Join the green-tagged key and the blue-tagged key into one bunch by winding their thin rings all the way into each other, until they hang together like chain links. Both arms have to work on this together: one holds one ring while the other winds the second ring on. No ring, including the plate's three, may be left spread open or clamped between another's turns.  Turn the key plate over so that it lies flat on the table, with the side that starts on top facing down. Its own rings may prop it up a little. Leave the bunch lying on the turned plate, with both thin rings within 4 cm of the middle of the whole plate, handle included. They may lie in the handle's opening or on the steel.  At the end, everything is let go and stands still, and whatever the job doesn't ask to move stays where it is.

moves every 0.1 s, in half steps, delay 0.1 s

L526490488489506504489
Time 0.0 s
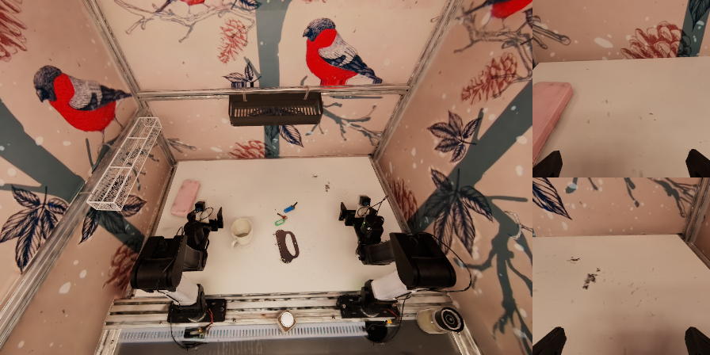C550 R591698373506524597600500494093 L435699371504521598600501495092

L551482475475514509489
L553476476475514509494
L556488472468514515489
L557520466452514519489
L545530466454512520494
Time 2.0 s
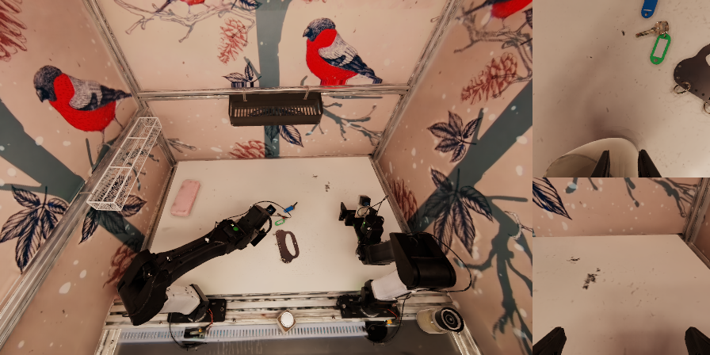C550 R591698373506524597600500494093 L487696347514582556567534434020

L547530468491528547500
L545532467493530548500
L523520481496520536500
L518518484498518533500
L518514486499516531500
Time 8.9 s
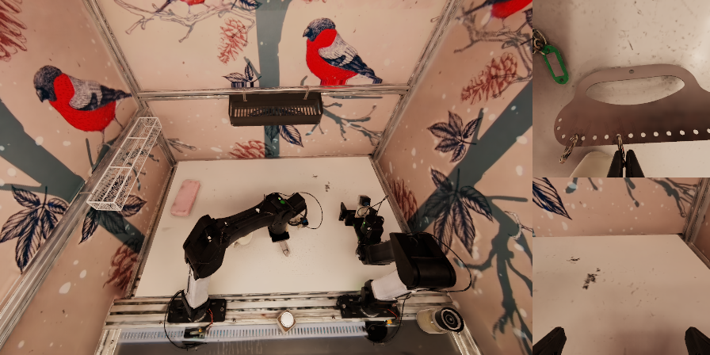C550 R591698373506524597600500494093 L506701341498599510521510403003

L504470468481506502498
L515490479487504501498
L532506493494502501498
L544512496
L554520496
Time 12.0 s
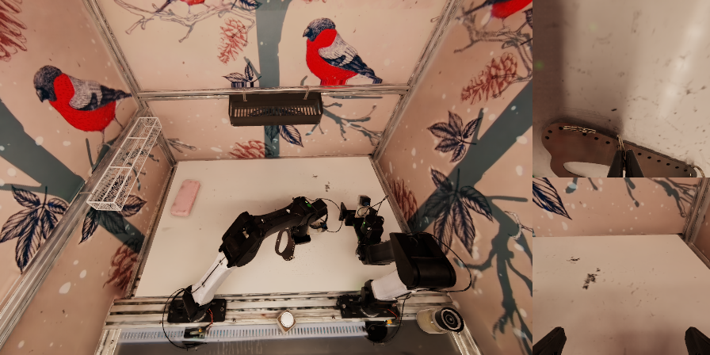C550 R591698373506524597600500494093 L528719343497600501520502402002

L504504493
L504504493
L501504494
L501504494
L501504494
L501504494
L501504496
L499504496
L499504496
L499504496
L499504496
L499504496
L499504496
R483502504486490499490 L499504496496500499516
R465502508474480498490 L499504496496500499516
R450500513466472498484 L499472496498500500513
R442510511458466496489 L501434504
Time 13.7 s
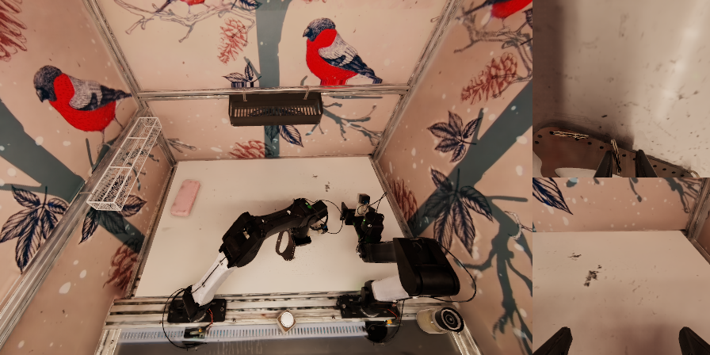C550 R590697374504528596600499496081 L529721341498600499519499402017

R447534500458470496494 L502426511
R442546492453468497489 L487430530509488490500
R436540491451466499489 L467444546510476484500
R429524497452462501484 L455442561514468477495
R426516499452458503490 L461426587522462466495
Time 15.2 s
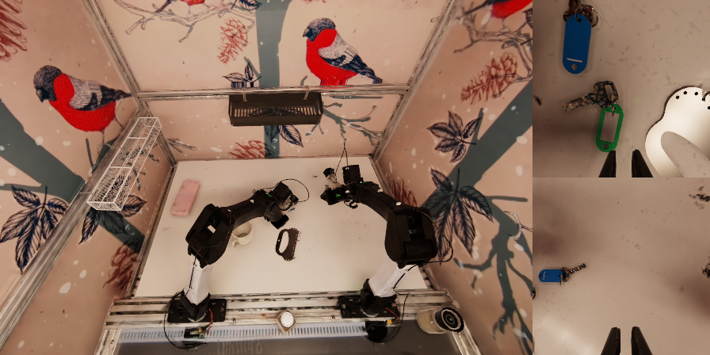C550 R560702387456581539585524546010 L512715363526595518560499420011

R420526466443464523500 L508444529517496490500
R420524465441466525500 L504444528515496489500
R422520463443470525500 L504450526514496491500
R429516461447474524500 L501464521512498495500
R439512455451478523500 L498484516506498499500
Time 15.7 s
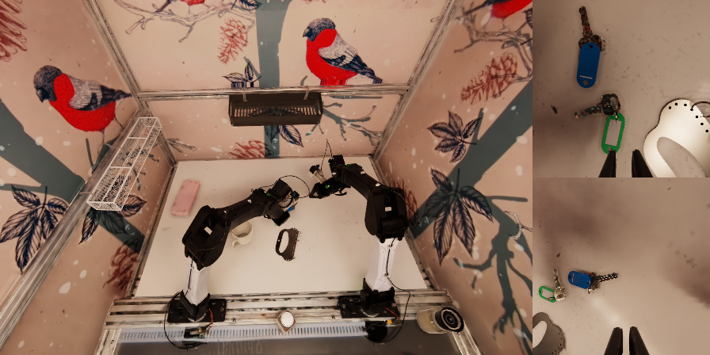C550 R548707391443582508573546550008 L514709365531592523560500420011

R455504454463484518500 L495496511
R461500458465486516500 L496500507
R464498463470488515500 L497504503
R462500470472488516500 L498506500
R462504468472488516500 L499506498
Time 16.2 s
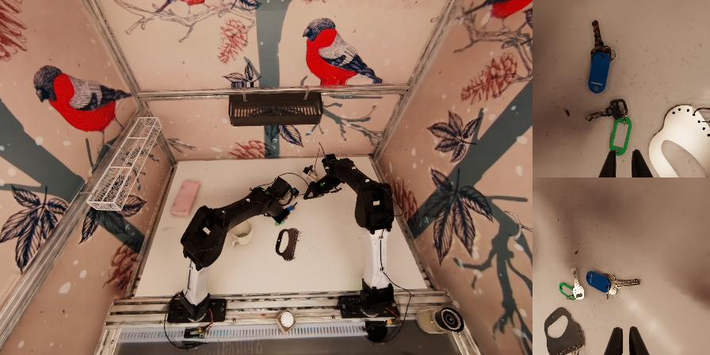C550 R542709390438578493567557547008 L514707367531591526561502421011

R463504466470490513500 L499508498
R464502469472490514500 L499508498
R467500467472490514500 L499508496
R473498467476492513500 L499508498
R479496466479494511500 L499508498
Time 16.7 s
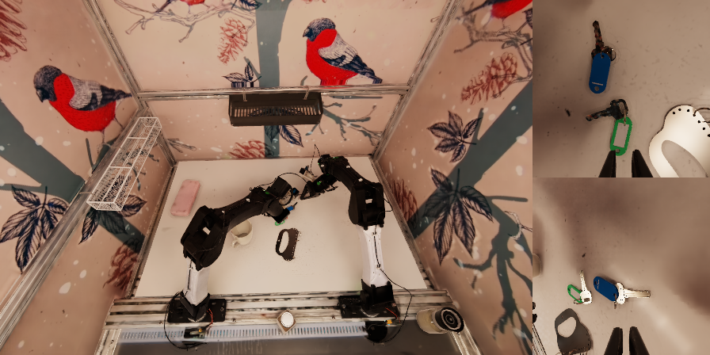C550 R538711391435575484563564545008 L514707367531591526561502421011

R481494467482496508500 L499506498
R482494471484496508500 L500506498
R482494473486496509500 L500506498
R482494473486496509500 L500506500
R485496476488496507500 L500506500
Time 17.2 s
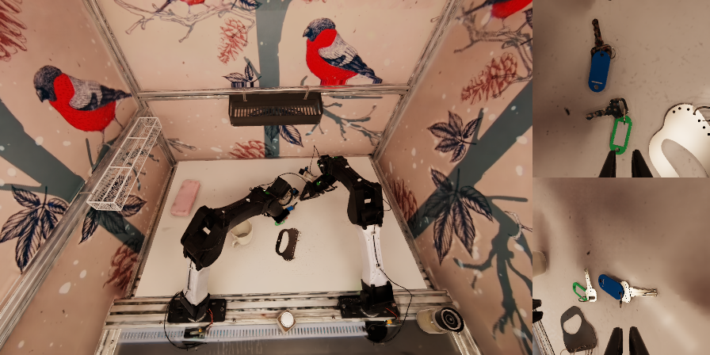C550 R538711389434573481561567543008 L513707367531592526561502421011

R490498483491496504500
R496500491
hold
hold
hold
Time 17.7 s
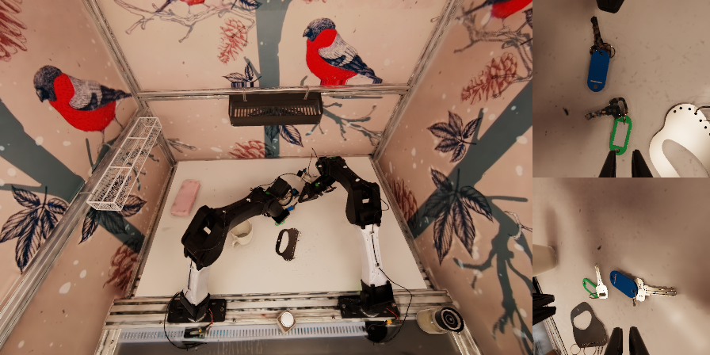C550 R536711387433570476559570541008 L513708367530592525561502421011

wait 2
R496514499499502498500 L504516501
R491524496497502497500 L505528503
R487532493495504495500 L507536504500502498500
R489528493495504495500 L504532501
R491528496495504495500 L502530499
R494524499497504495500 L502526499
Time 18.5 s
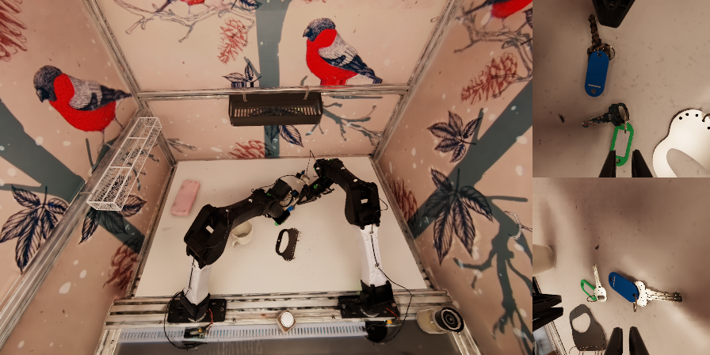C550 R534713385433570475559571540008 L514711367530592525561502421011

R496528499495504495500 L504528499
R495530495493504494500 L503530497
R493530494495504495500 L501532496498502500500
R493530494496504493500 L501530496
R495526497496504493500 L501526496
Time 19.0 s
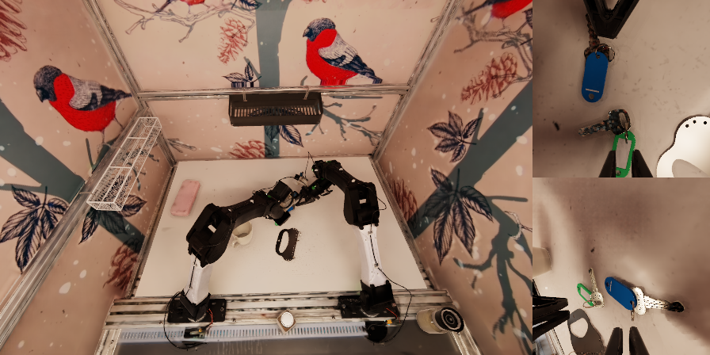C550 R533716385433570474560571538008 L515715368531592526560502420011

R498518500497504495500 L501520494
R502516500497504495500 L499514494
R504516501497504495500 L497512493
R504516499497504495500 L498514491
R504516501497504495500 L498514491
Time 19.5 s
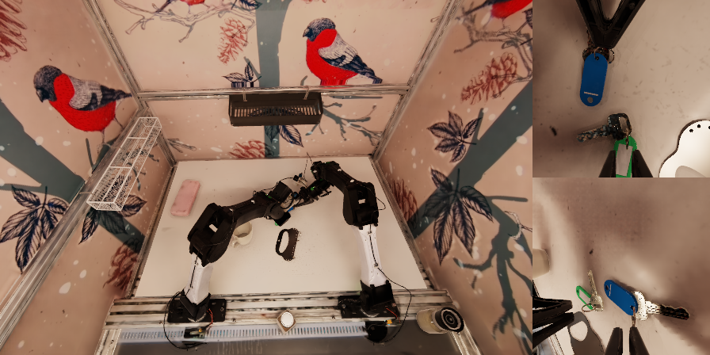C550 R532717385433570474560571537008 L515716369531591526560502420011

R504514499 L498510491
R504510501 L501504496
R504506501
R504502501
hold
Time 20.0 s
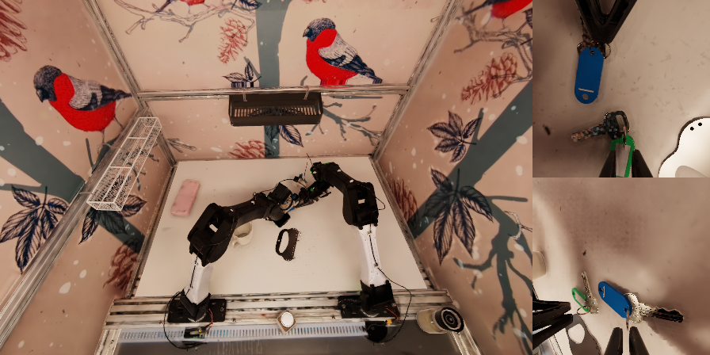C550 R532718384434571474562571535008 L515717368531592525560501420011

hold
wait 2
R498502501 L500506500
R494504501 L503510503
R491506502 L505514503
R487506503 L507516506
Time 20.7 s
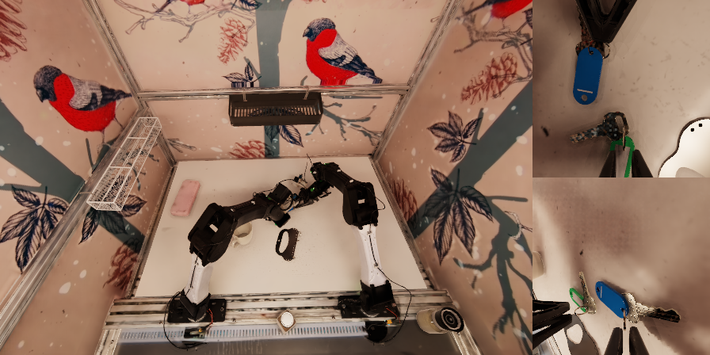C550 R532719385435571474562570535008 L515718368531592525560501420011

R487504503 L507508506
R489500504 L505502505
R493496504 L505496505
R495494505 L505494503
R495494505 L505494503
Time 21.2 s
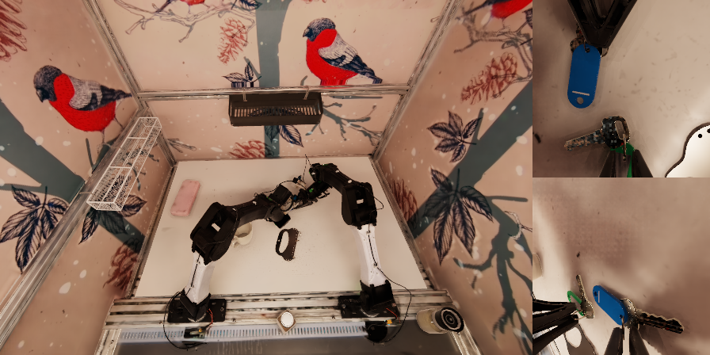C550 R531720384435571473562570534008 L515721368531592524560501420011

R497494505 L503494503
R497494505 L503494503
R497494505 L503496503
R497494505 L503496503
R497496503 L503496503
L503496503
L503496503
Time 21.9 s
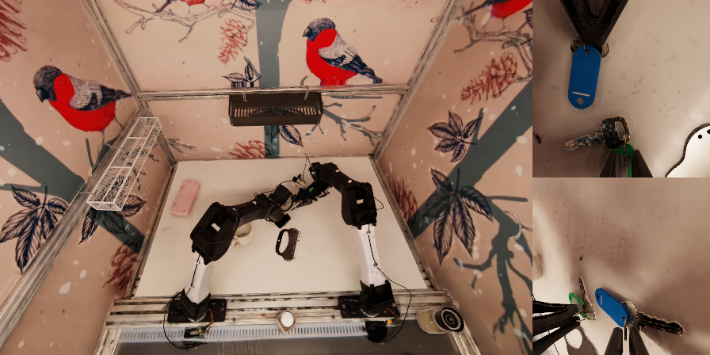C550 R531720385435571474562570535008 L515720368531592524560501420011

L503496503
L503496503
L501496502
hold
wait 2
R500500498500500500492 L500500500500502500488
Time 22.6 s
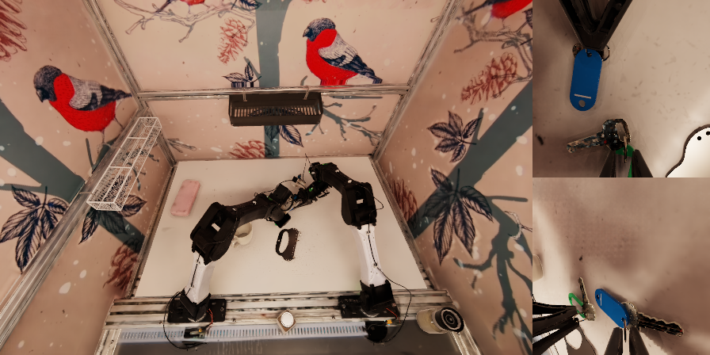C550 R531720385435571474562570535008 L516720368531592525560501420011

R500500498500500500492 L500500500500502500488
hold
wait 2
R500486498501500496498 L500486498
R500472498504500493498 L500472498
R506450493506500485498 L496450491
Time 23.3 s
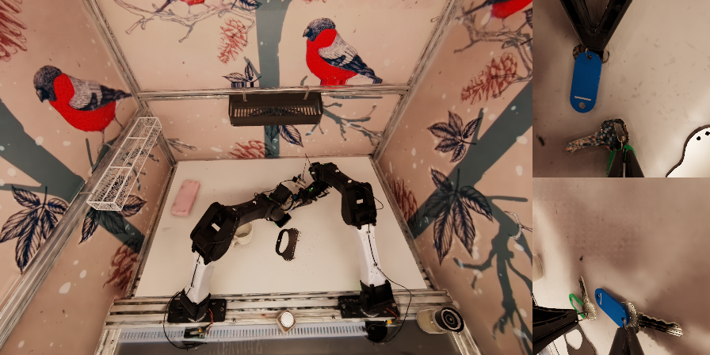C550 R530720385435571474562570535003 L516719369531592525559501420002

R513426489509500478498 L488432481
R531398474516500469498 L475410459
R544376463520500466498 L464386442
R540398468517500473498 L470406452
R530438476509502481498 L476448461
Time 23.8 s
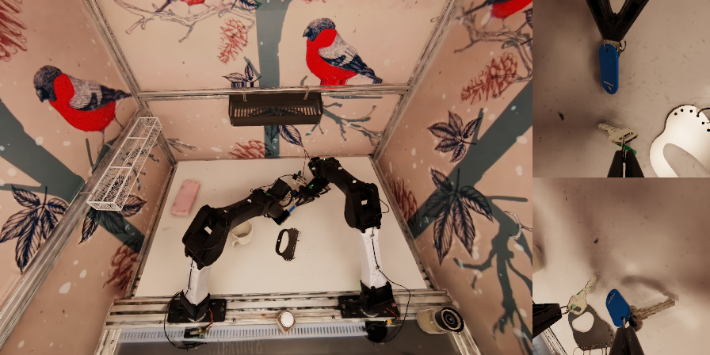C550 R533708381445580478570559540002 L514707366532591526559502420002

R520482486501502488498 L484494472495498505498
R514502491496502491498 L485516476492498508498
R510500492497502493498 L487512478492498506498
R508498494 L488512483495498505498
R505496495 L489508485
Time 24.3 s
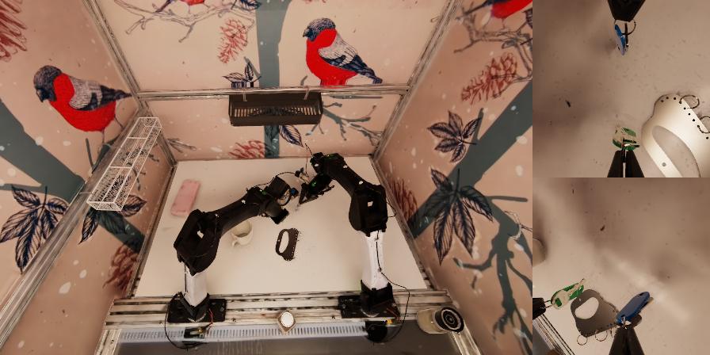C550 R535703380449584479574554540002 L512702363532591526559502419002

R505494497 L494502492
R502492499 L499494498
R500492500 L501488502
R500492500 L501490502
R500492500 L501490502
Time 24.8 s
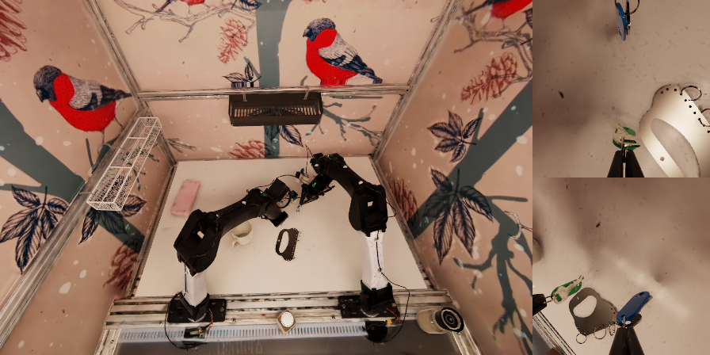C550 R536704379451584479575554539002 L511704362530592524560501420002

R500492500 L501490502
R500492502 L501492502
R500492502 L501496502
R500496502
hold
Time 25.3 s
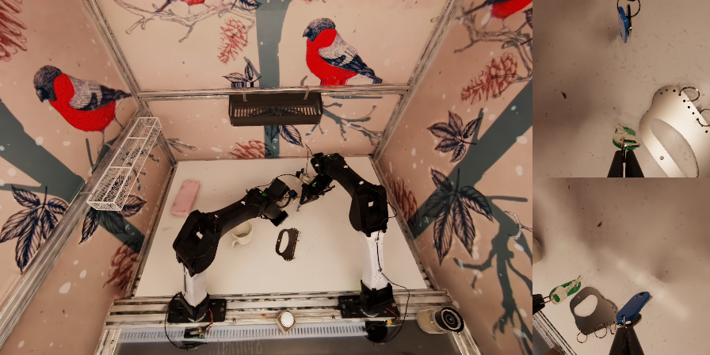C550 R536703379451584479575554540002 L511703362531592525560501420002

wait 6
R499492494512496493498 L502492499506498485498
R499482487522494485498 L505484495509496469498
R498476481534494479498 L508474492513494456498
R495470486540494477498 L519462496515494444498
R497476493543498475498 L525454508519496439498
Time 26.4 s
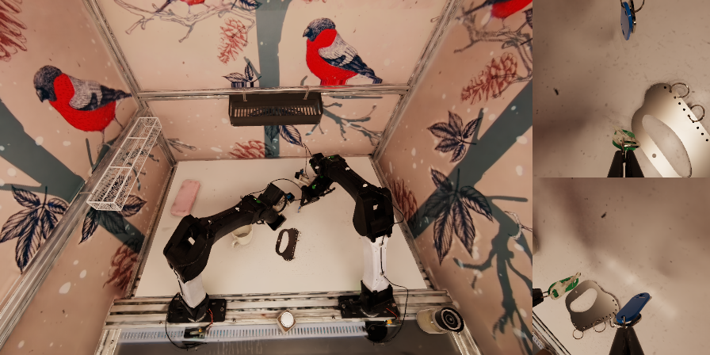C550 R535699374456589485576545547002 L510703358540587528560498420002

R501484502545502476498 L526454510519498439498
R505490503544506478498 L529452509521500437498
R505486505546508480498 L529448509523502438498
R502480509549510483498 L527444506523506438498
R500476510553512486498 L527438508525508436498
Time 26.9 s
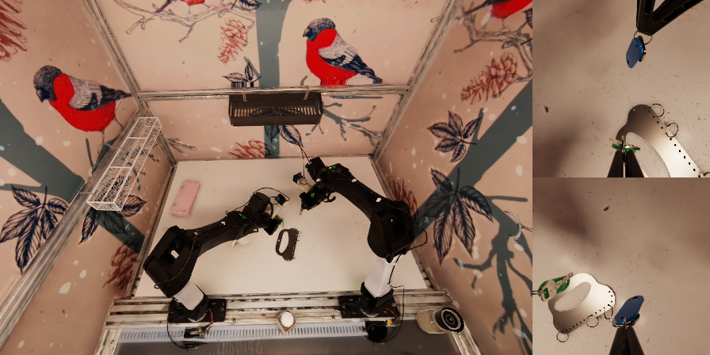C550 R535694368469595507579522557002 L511699356564567536560485421002

R497474512554514490498 L525432506527510437498
R497472514553516492498 L524430502529512437498
R498470518554518496498 L525426500531516438498
R495468519553520500498 L523422499535518438498
R496466518554522505498 L519428496536522443498
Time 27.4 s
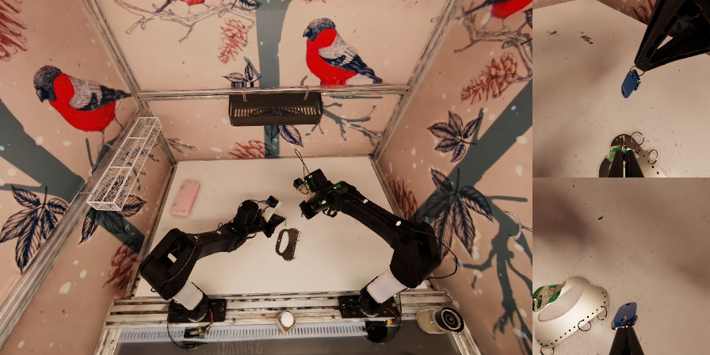C550 R535689362475591534582501558002 L514693355584538539550477416002

R493462519554522507498 L516440494535522447498
R493458519553524511498 L513442489537526449498
R493454519554526515498 L510440484539526450498
R494454517553528519498 L510446486516520459498
R494452515553528521498 L509454488494514466498
